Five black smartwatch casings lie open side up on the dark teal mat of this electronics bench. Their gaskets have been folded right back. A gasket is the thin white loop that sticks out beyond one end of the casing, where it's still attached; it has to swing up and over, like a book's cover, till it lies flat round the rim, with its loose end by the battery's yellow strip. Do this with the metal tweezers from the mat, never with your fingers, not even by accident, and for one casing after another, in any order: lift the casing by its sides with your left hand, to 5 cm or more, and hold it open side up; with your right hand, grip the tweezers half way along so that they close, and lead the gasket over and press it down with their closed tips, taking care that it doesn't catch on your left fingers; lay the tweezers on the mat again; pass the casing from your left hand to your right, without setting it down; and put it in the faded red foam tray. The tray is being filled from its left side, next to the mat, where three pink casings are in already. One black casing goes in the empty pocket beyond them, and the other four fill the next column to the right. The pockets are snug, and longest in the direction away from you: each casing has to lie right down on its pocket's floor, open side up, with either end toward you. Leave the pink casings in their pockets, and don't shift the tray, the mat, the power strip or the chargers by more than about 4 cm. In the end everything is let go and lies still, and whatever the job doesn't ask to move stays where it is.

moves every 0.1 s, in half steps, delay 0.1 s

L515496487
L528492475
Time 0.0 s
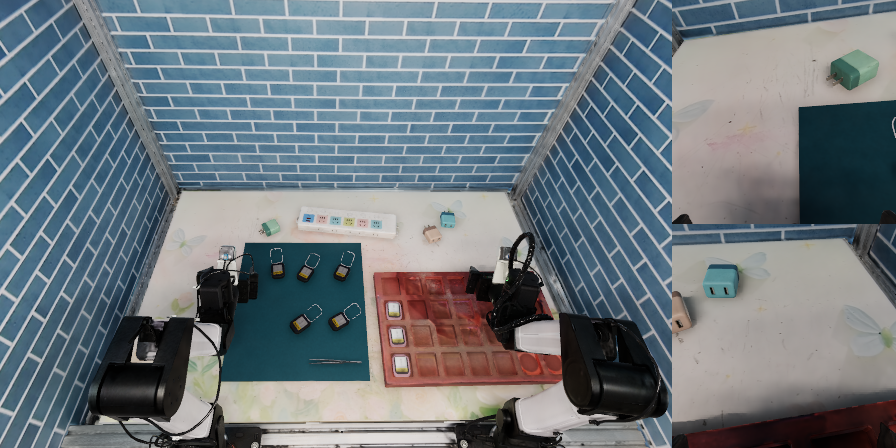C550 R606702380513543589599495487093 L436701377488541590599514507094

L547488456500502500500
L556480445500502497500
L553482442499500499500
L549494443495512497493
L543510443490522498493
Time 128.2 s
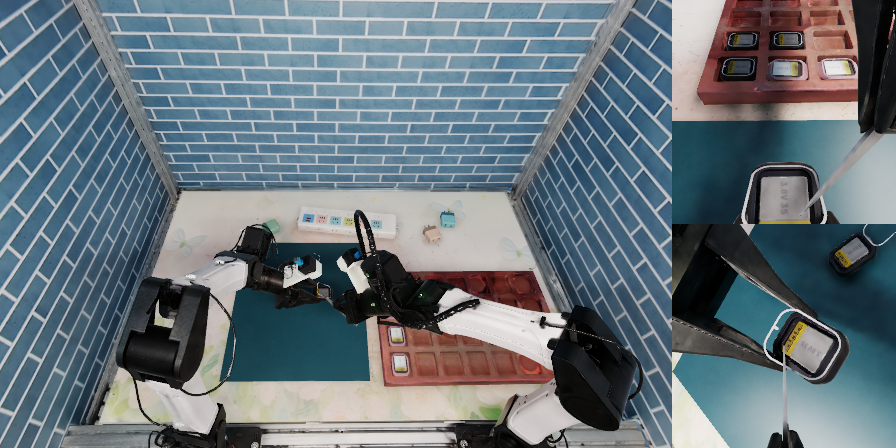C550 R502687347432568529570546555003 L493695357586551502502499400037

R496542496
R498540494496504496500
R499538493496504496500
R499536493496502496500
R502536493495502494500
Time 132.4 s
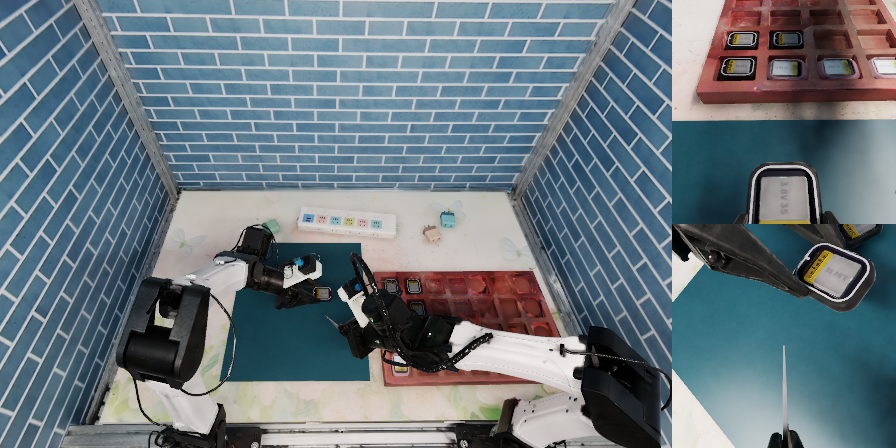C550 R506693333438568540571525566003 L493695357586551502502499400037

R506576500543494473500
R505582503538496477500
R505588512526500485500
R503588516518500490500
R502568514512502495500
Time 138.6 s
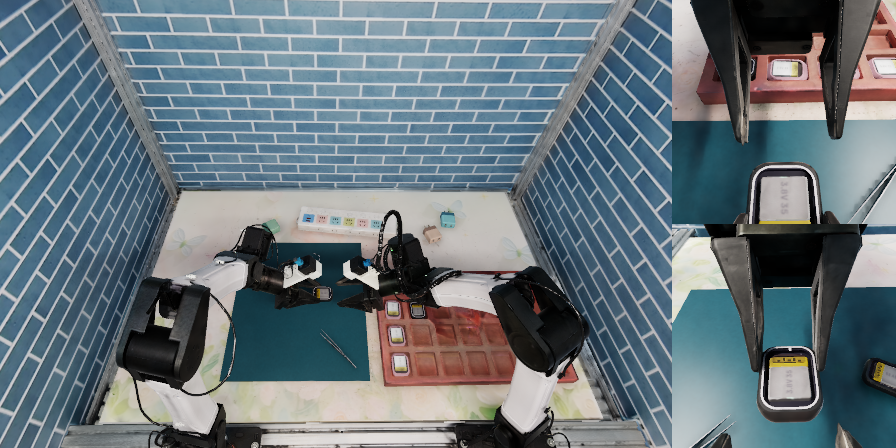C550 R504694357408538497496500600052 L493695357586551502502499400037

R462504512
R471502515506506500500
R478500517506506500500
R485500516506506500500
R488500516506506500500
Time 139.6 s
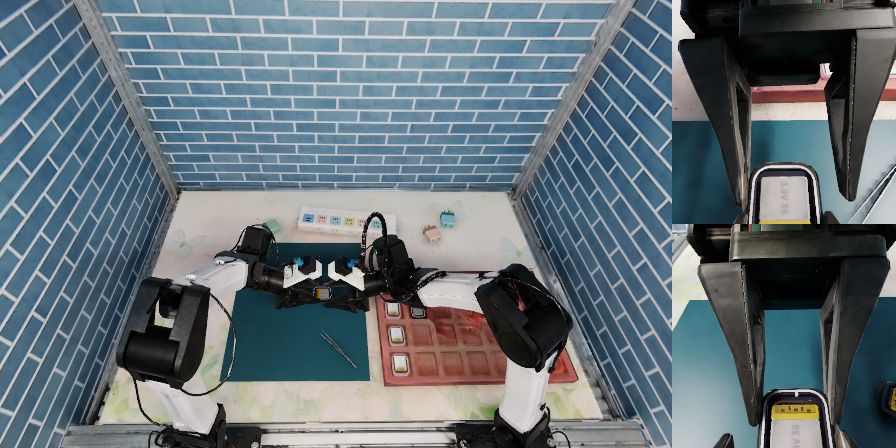C550 R496695356408538495496501600046 L493695357586551502502499400037

R499500511506504500487
R499500508506504500487
R500500506503502500487
R500500506503502500487
R500500506503502500494
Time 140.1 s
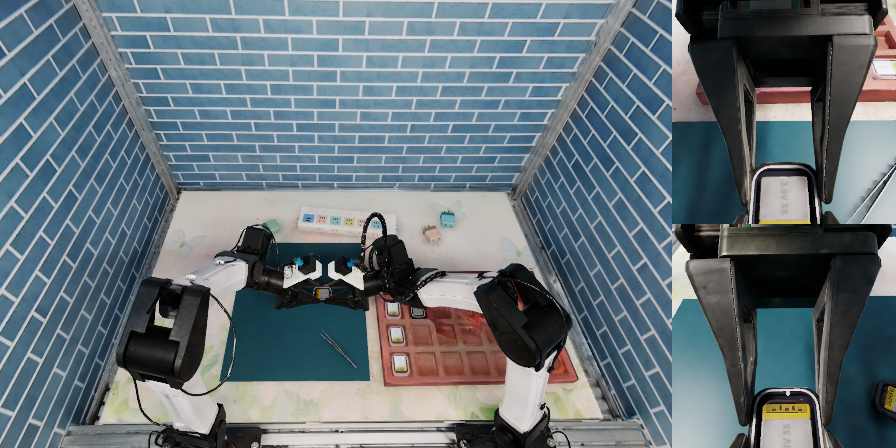C550 R496695357408538497497500600036 L493695357586550501502499400037

R500500503503502500494
R500500503503502500494
R500500503503500500504
L500500500500500500520
L500500500500500500520
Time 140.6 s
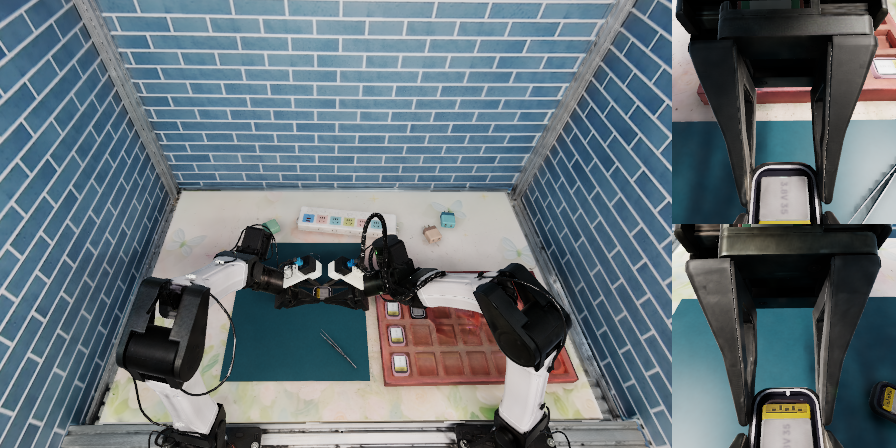C550 R496695358408538498497499600036 L493695357586550502502500400040

L500500500500500500513
R502502496
R502502496
R502504496
R502504496
R502502496
R502502496 L487498498
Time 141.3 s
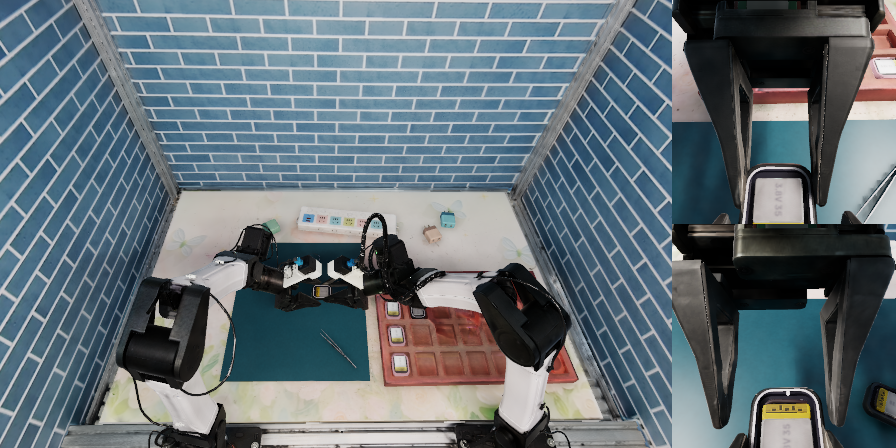C550 R496695358408538499498498600036 L493695357586550502502500400055

R502500496 L477496499
R510500496 L458492497500498500500
R520498498 L438490499500494500500
R536500495499506501500 L443494505499484499500
R553500493497514500500 L458496507500474497500
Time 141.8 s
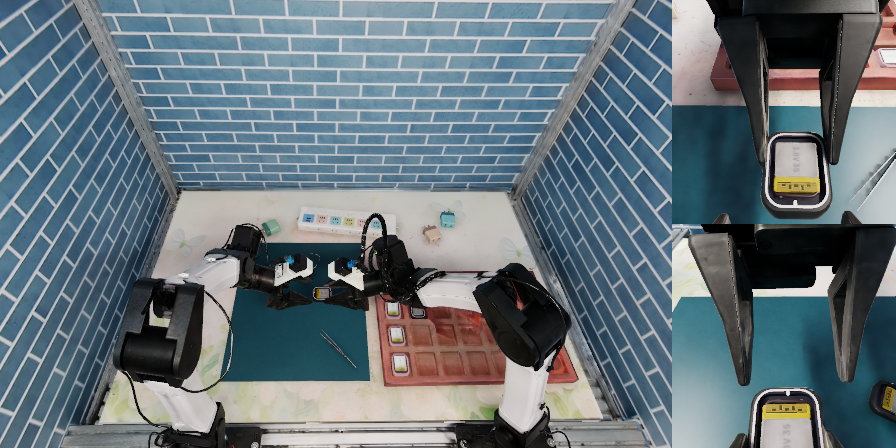C550 R497696357408539498497499600036 L485695359585552506508500400055

R563498487497530500500 L479502513500464497500
R560482490504542502500 L487512522499454499500
R557474495507552502500 L488518538499446499500
R556474503508558503500 L486518550500440500500
R558476508505562503500 L487516554503438500500
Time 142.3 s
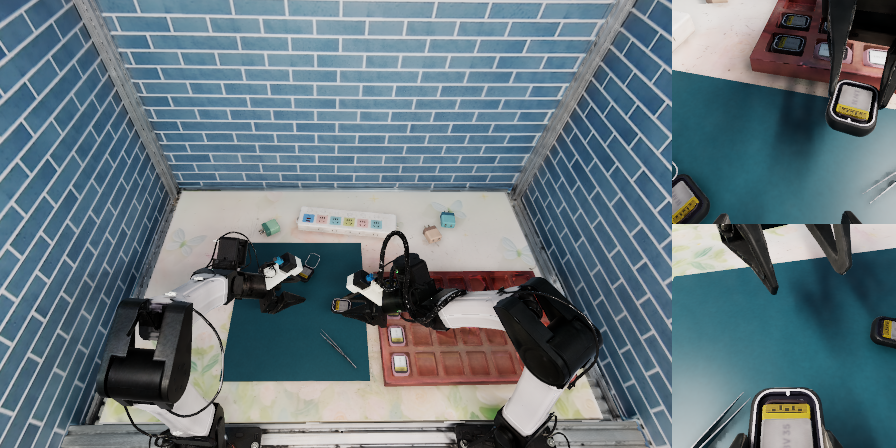C550 R510700351411543514518504598036 L482697361582551527532498405055

R555480505505562503500 L485512559504436499500
R555480505505564503500 L482510561507434499500
R559480506505564503500 L479508561507432499500
R565482507504566504500 L478506562507432499500
R568482507504568504500 L475504562507432499500
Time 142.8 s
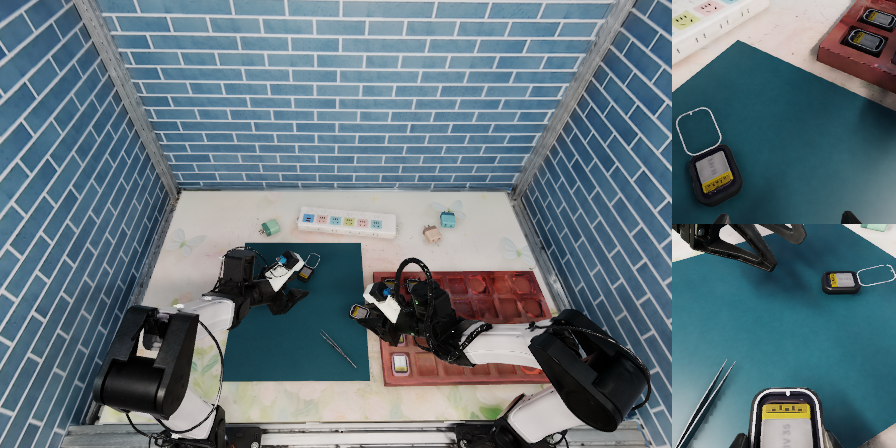C550 R520701347420547538545503589036 L482701367570552549559497419055

R569484506504568504500 L472506559507432499500
R572486503504568504500 L470514553506432500500
R576492502503570503500 L469520541503442500500
R582502499499570501500 L470518532503452500500
R587508498497572500500 L470512524504466502500
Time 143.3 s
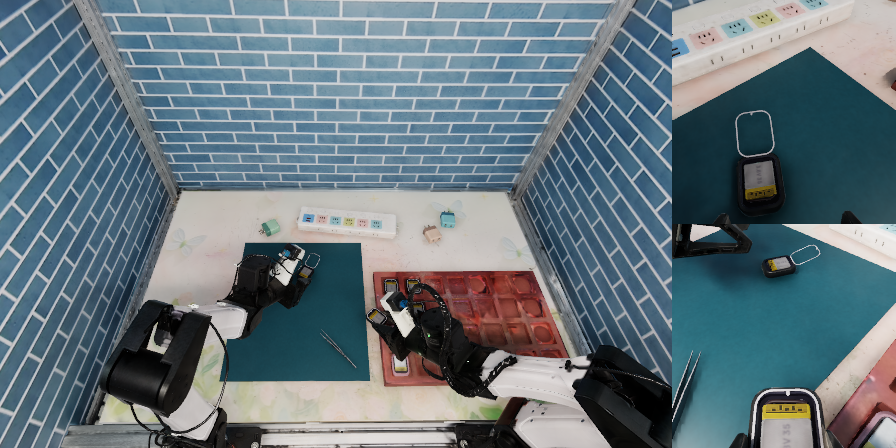C550 R531700343439547564573502568036 L480702375549551571583499444055

R592510496496574498500 L475510514504476502500
R595512493497574497500 L480510507504484502500
R598512493497574497500 L486512502501490501500
R602516492497574497500 L489514499501492501500
R601516491499572496500 L489514499501492501500
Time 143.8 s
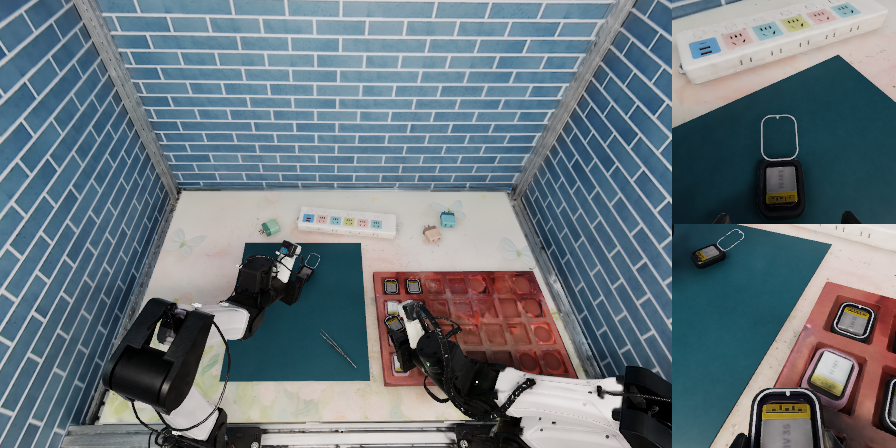C550 R542702339465551578592502540036 L478702377544550575587499450056

R584508495503558497500 L492512499501494501500
R574502499504552499500 L496504501
R562494504507548502500 L498498504
R554490503508544503500
R541488504510534502500
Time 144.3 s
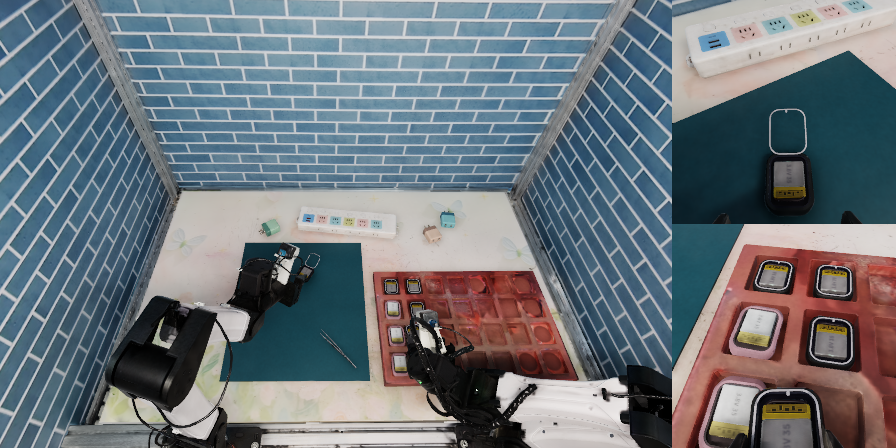C550 R552706336486555582598499518036 L477703377541549577588500453056

R535492506510526502500
R526496509510520502500
R521498511511518504500
R519500510511516504500
R516498512512514505500
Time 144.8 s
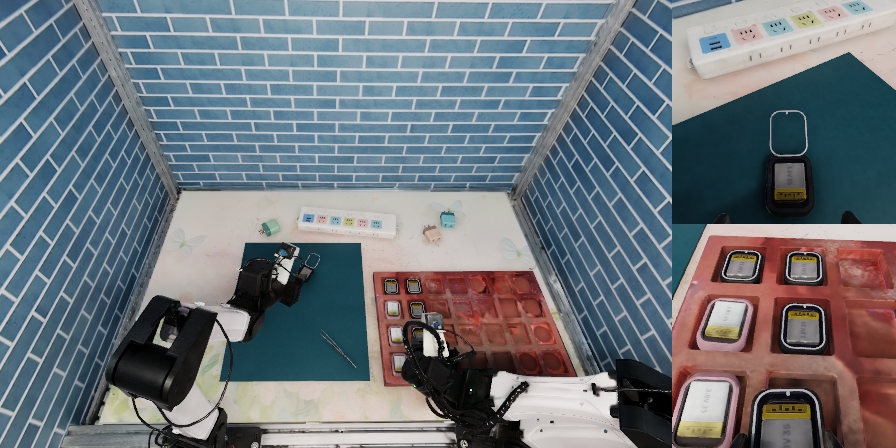C550 R555708336494556583600498509036 L477703377541549577588500453056

R516496512512512505500
R516496512511512504500
R516492510513512502500
R516490510513510502500
R518488508513510502500
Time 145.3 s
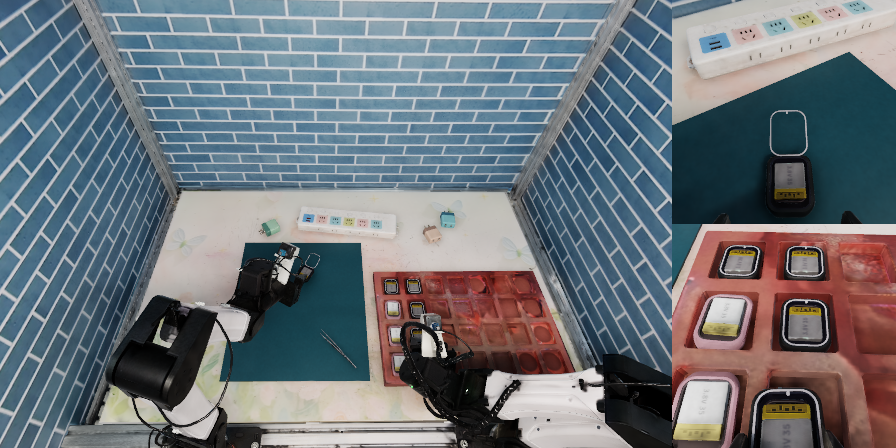C550 R554710336494556583600499508036 L477703377541549577588500453056

R519486510511512504500
R521488508511510501500
R517488507510510502500
R512490505508508503500
R507492505505506503500
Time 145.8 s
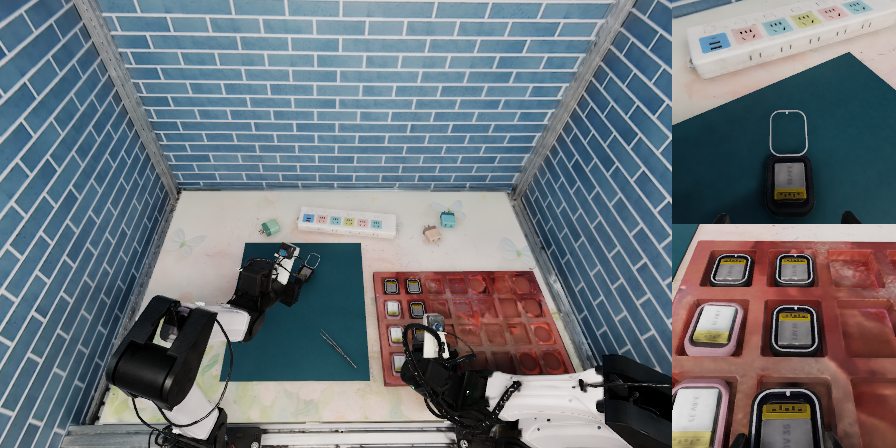C550 R556709337497552585600499504036 L477703377541549577588500453056

R503496503
hold
hold
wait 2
L501506501
R500506500 L504512504
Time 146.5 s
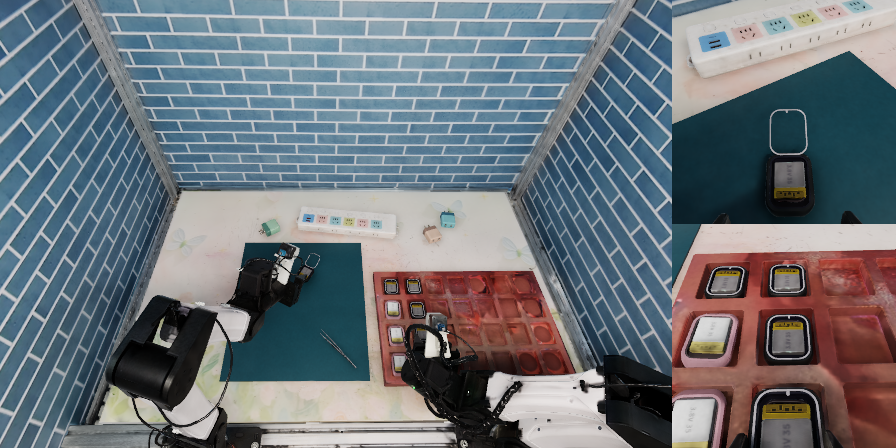C550 R557708337498551586600500503036 L477703377541550577588500453056

R498510504 L510528515
R500514506 L516536524503498500500
R498520507 L522534531
R494520505 L525520537510498496500
R491518505 L523498544514498495500
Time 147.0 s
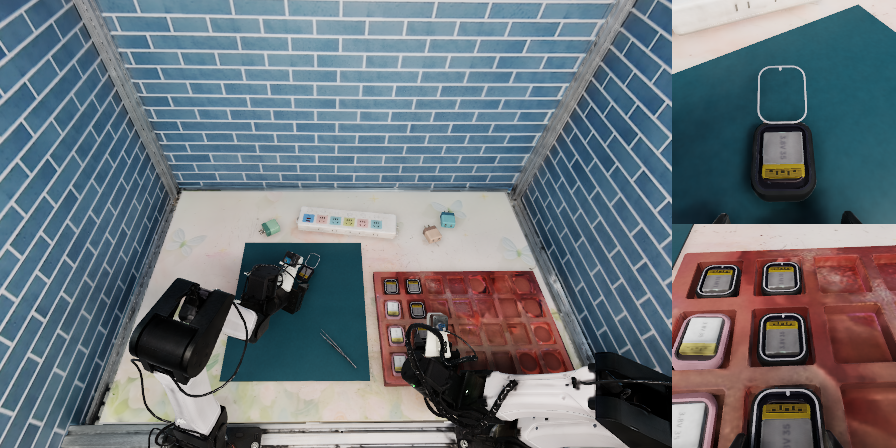C550 R557710338499551586600500501036 L479717377540557572588499453056

R490516506 L520486544516498494500
R490512506497494500500 L515486535513498494500
R490510504496494498500 L513492526512498495500
R489508499496494498500 L510494520507498496500
R490508498496494498500 L510494518506498498500
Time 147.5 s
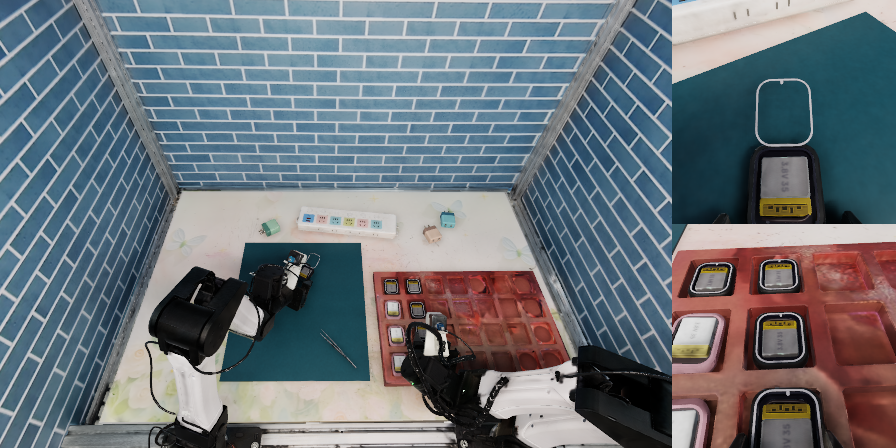C550 R557711340500550587600501500036 L480717381540552575588500453056

R490508498496494498500 L509496513
R490506498496494498500 L506496510
R493506498496494498514 L505496509501500499494
R496504498499496499512 L505496509501500499494
R496504498497496500508 L505496509501500499487
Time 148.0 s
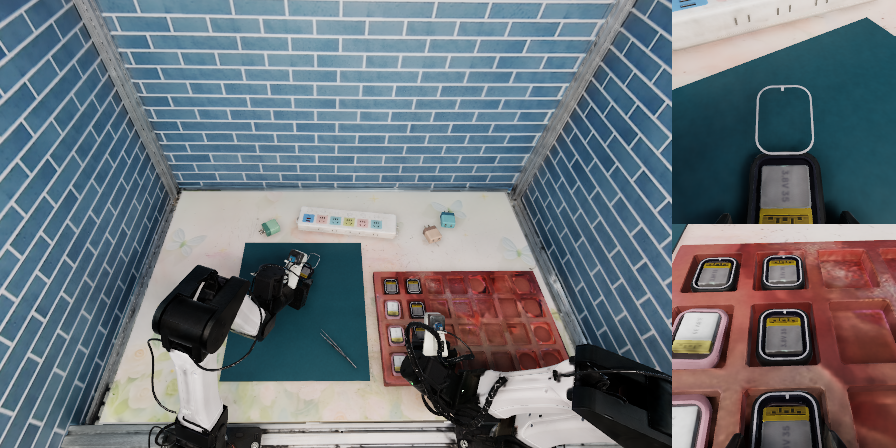C550 R557712340499550586600500502047 L481717382540551576589500454050

R495504497 L505496509501500499487
R497504497 L504496504501500499487
R497504497 L504496502501500499487
R497504497 L501496501501500499487
R499504499 L501496501501500499487
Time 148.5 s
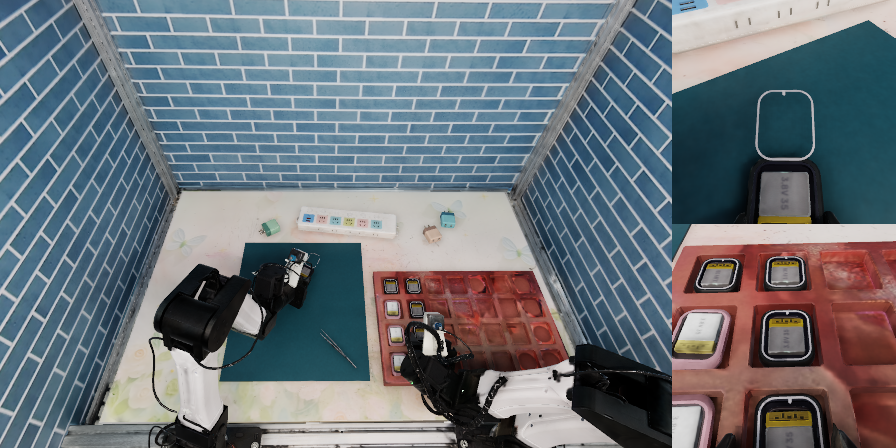C550 R556712340498550586600500502047 L481717383540551576589500454037

R500504497 L501496501501500499494
R500504497 L501496501501500499494
R500504497 L501496501501500499494
R500504497 L501496501501500499504
R500494497 L501484501
R500486497 L501472501
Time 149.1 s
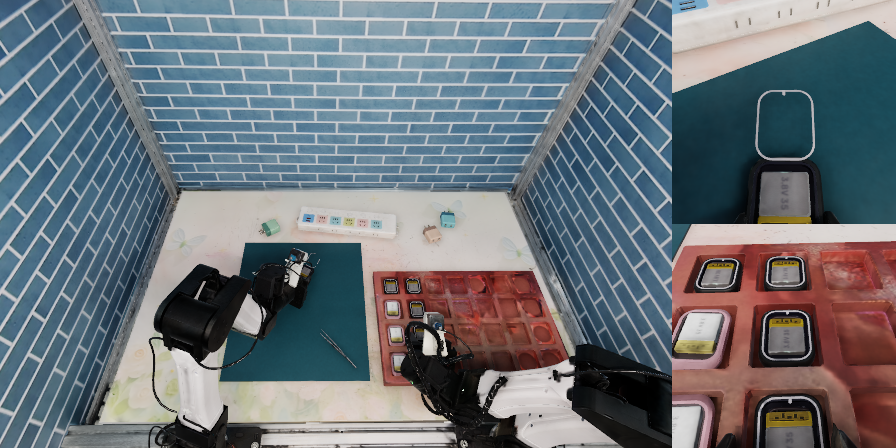C550 R556712340498551586600500502047 L481717383540551576589500454037

R500462497 L500438500
R500440500 L500406500
R486432496503494497500 L503390497503508500500
R478442487502488493500 L505398490503514500500
R463470474497474487494 L509444471496530504500
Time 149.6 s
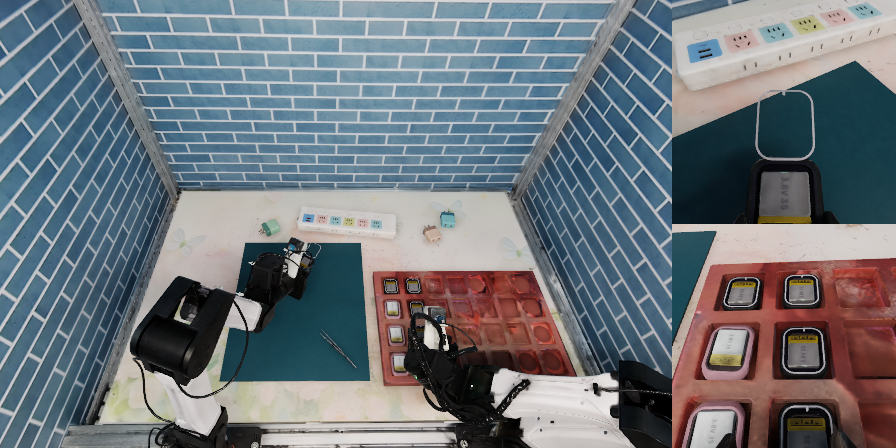C550 R553704339492552585600504507047 L482704384541548578588500453037

R447486467495464486494 L513480454491542505500
R433490463495458488493 L515496447493550507500
R423486464496456493500 L519492446497556505500
R416484465496454496494 L526480445501560501500
R414484466496454496500 L526474445504562499500
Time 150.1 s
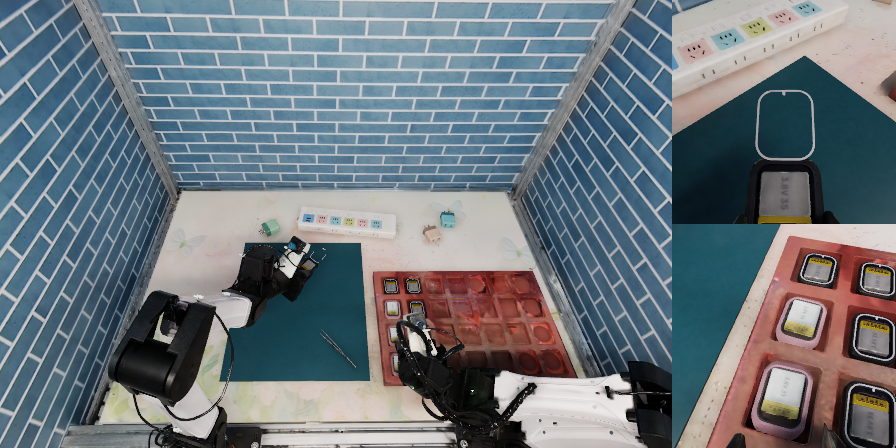C550 R542704332475560576594498533037 L484701377556552564576499435037

R409482466497452500494 L529470445506564498500
R404478464497450503500 L528470444506564498500
R407476467498454504494 L528470441506564498500
R413474471500458506500 L523474442504560499500
R428474479501468507500 L519480449503550497500
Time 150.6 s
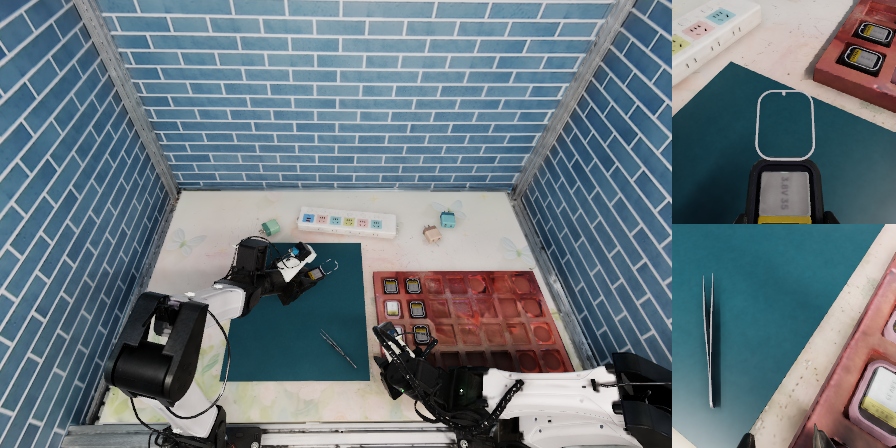C550 R528705324457567560580497560028 L489698370574552542549499413037

R443474487502476509500 L516486446500548497500
R454474493504484507500 L513490446499546499500
R462474496505488509500 L512494450497542497500
R469474501507494507500 L510496454497538497500
R476472506508498509500 L507498457495534497500
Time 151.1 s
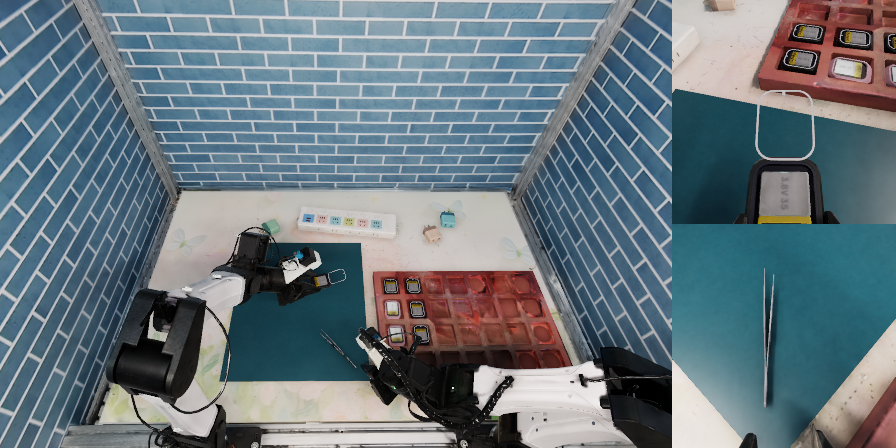C550 R521705320448569550569499572027 L492696364583552522524502403037

R480474507508502509500 L505496458495532497500
R481474509508502509500 L505492461495530494500
R481474509508504509500 L502492463495524494500
R481474509506504510500 L504492465495522494500
R484476509507504507500 L504492465495522494500
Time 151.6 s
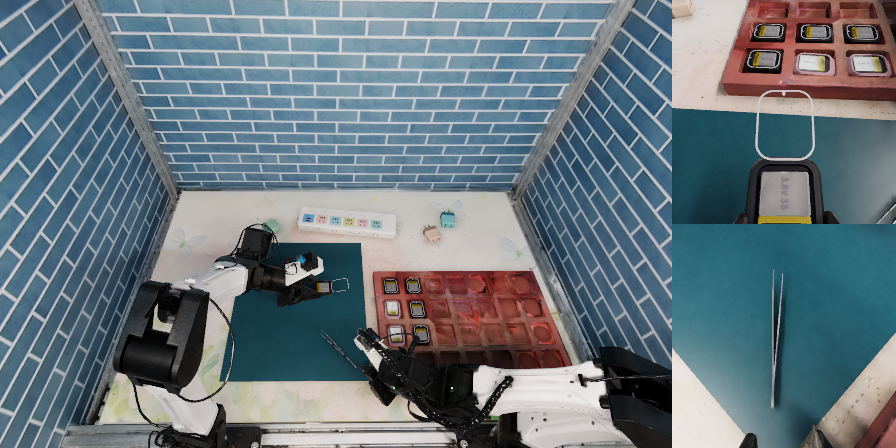C550 R520704320447568550568500573027 L493696360584553510510502401037

R491482511505506506500 L505490472493518493500
R497490508503504503500 L503492476493512493500
R502498506 L501492477493508493500
R503502503 L501490480493506493500
R504502502 L500490482493506493500
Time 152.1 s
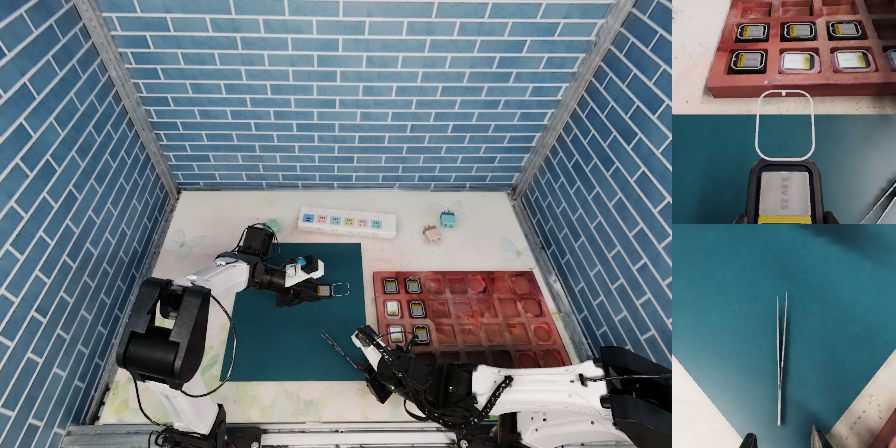C550 R518702321446566552569500572027 L493696359584554506505502400037

R504502502 L501490483493506493500
R504502502 L501490486495504494500
L499492493498502494500
L499494499
L499496501
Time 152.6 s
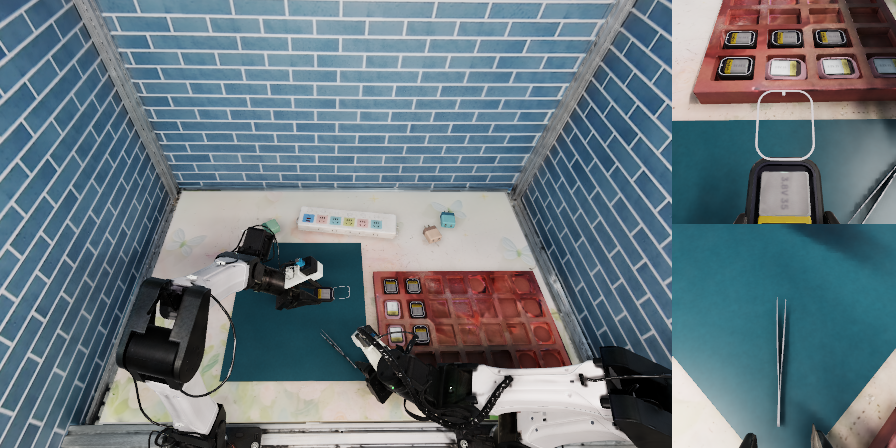C550 R518702321446566552569500572027 L494695357586551502502499400037

hold
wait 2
R496506504
R490512509
R475524523500502500500
R457534533
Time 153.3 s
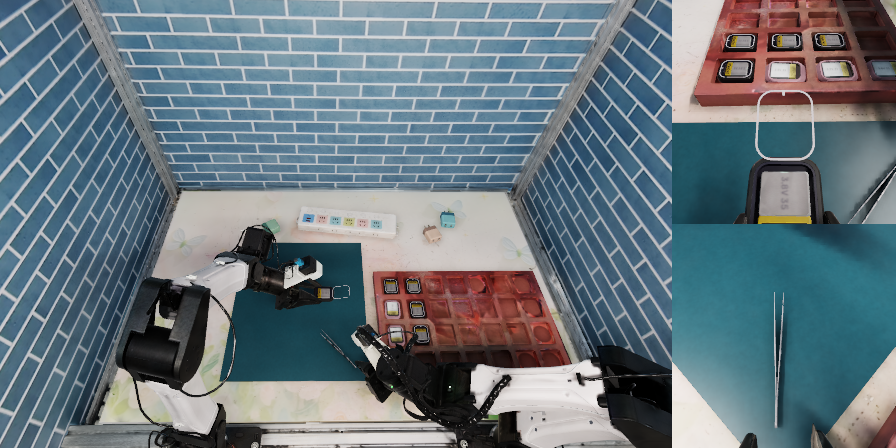C550 R518704322447567553570499571027 L494695357586550501502499400037

R441536542
R428528548504500507500
R428520545504498510500
R432518541504498510500
R448514532505496509500
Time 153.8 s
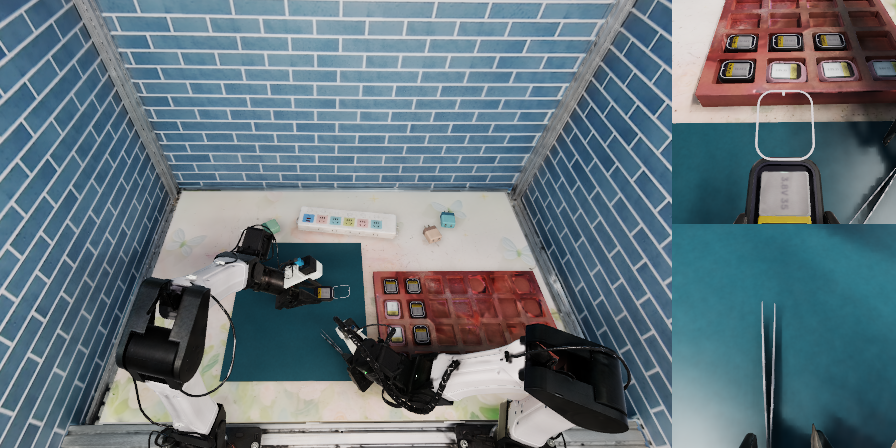C550 R509714331451568554573498569027 L494695357586550502502500400037

R457514524504496507500
R469512514502494506500
R475512511502496506500
R483508507503496503500
R484506506
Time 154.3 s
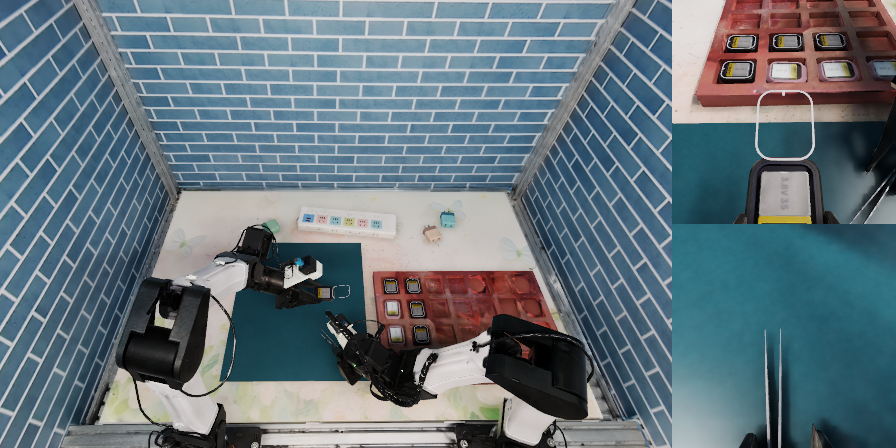C550 R505717334449567554573499569027 L494695357586550502502500400037

R487502503
R487502503
R491504502501496501494
R491504502501496501494
R491504502500496500487
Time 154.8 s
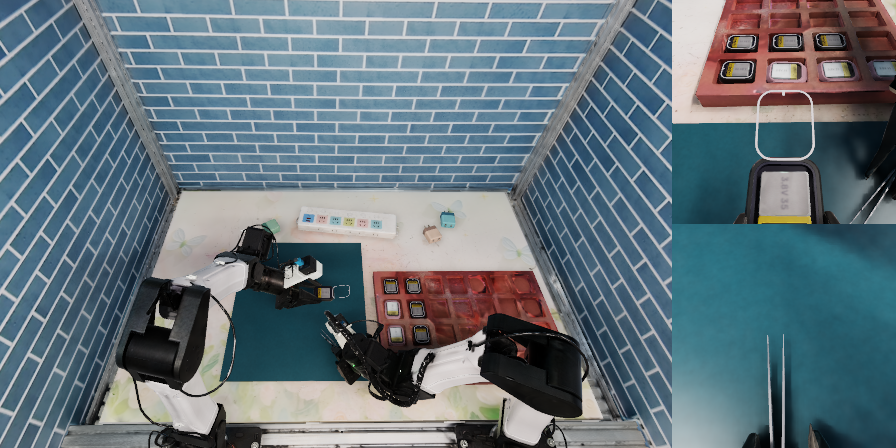C550 R504717334448566555573500569022 L494695357586550502502500400037

R493506501501496499488
R494506500501496499490
R496502498500498500493
R499500499500498500495
hold
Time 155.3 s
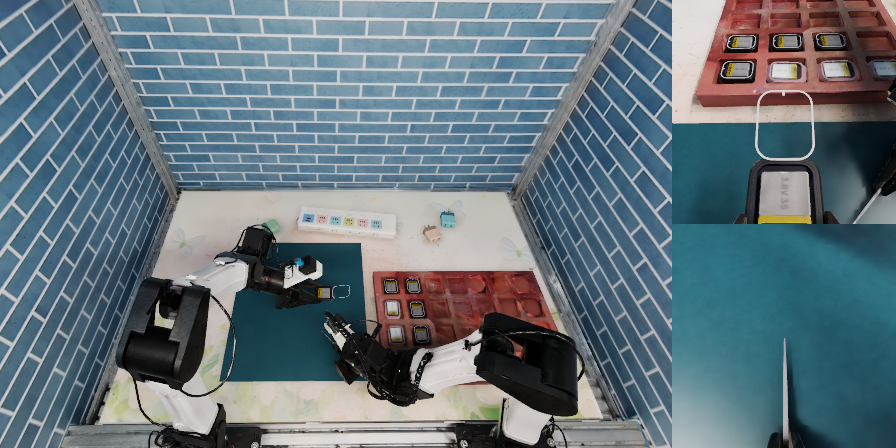C550 R504717334447565554571500570003 L494695357586550502502500400037

hold
hold
R500502500500500500504
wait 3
R500490500
R501480499
R501448499
R503418500
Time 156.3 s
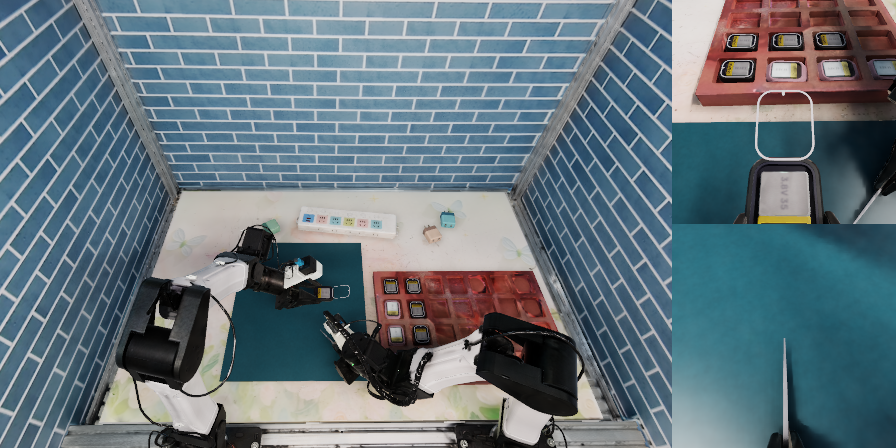C550 R504717334448566554571499570003 L494695357586550502502500400037

R510400499494502505500
R520404498487504509500
R543438494473506508500
R557466489461508510500
R560476484454510514500
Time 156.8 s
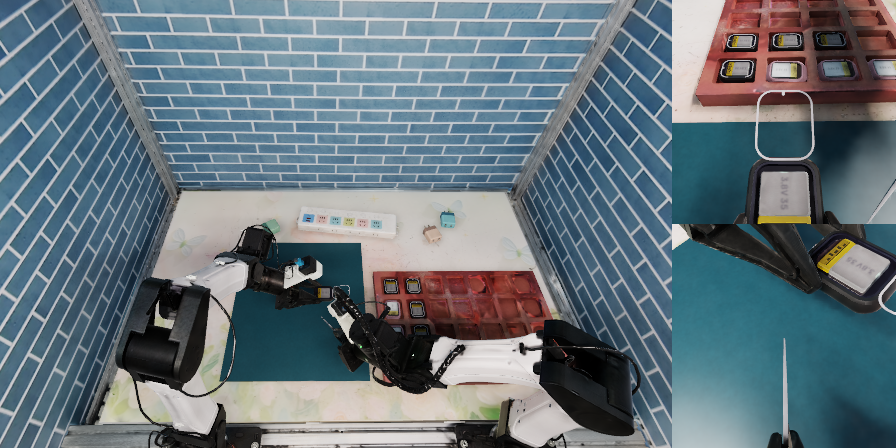C550 R505700336443564551572508569003 L494695357586550502502500400037

R559478480452508518500
R560480474451508520500
R560486471448506519500
R544496480455504516500
R526504487464502511500
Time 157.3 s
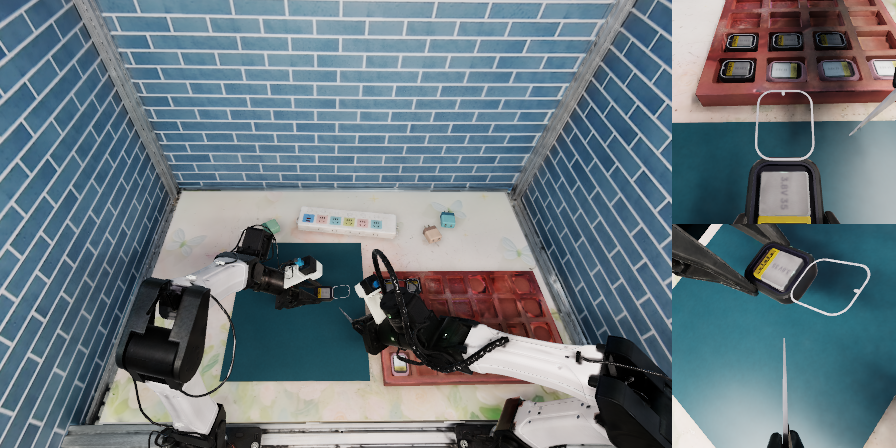C550 R516692338437567539574537557003 L494695357586550502502500400037

R512508489473500505500
R505504490480498504500
R499500499487498503500
R494496505491500502500
R490494509
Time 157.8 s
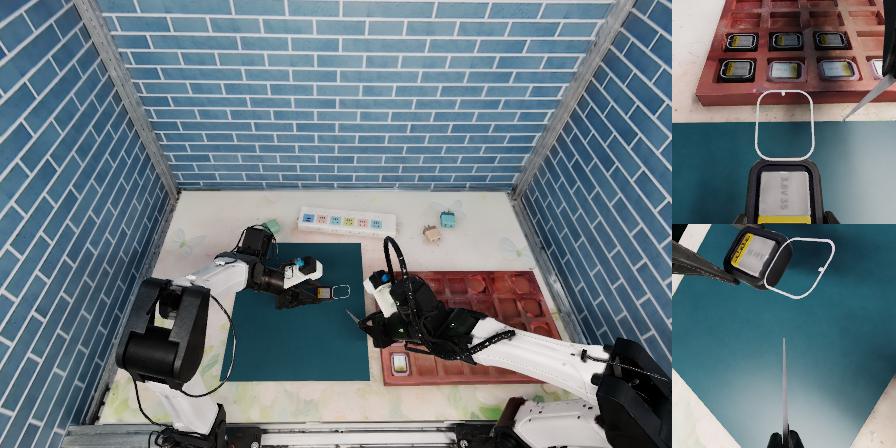C550 R517694338435569531572545553003 L494695357586550502502500400037

R491492511
R495492510
R498494504
R500494500
R501494499
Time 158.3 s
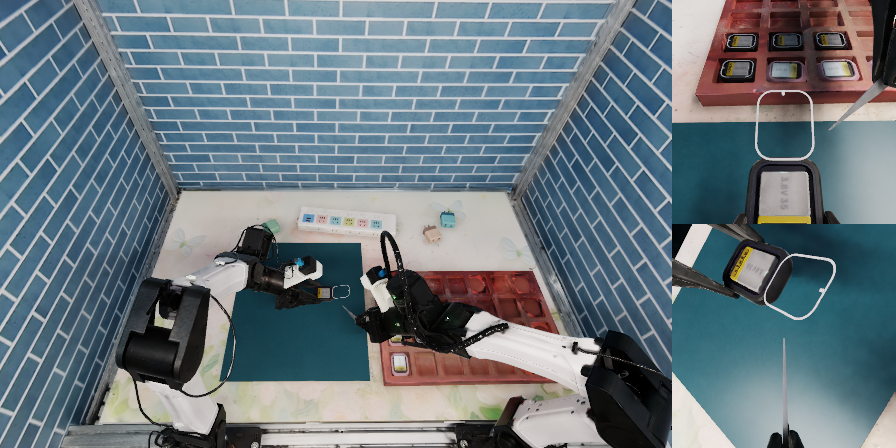C550 R516693339435569531572545552003 L494695357586550502502500400037

R500494500
R500494500
R501496499
hold
hold
hold
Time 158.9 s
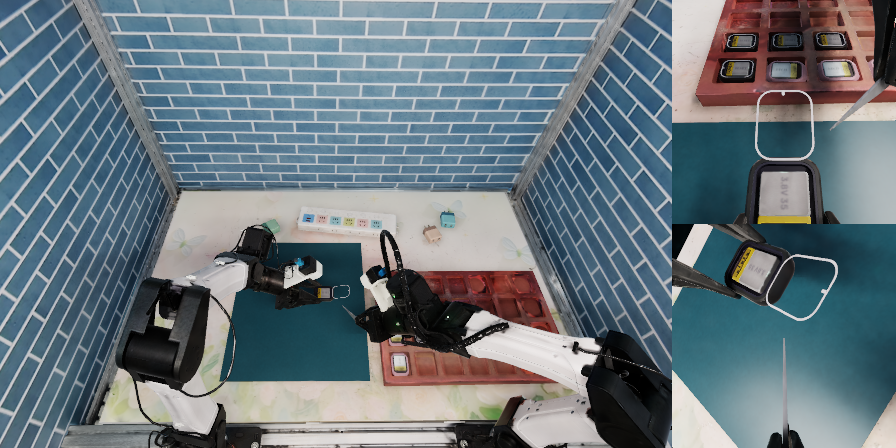C550 R516693339435569530572546552003 L494695357586550502502500400037

hold
hold
hold
hold
hold
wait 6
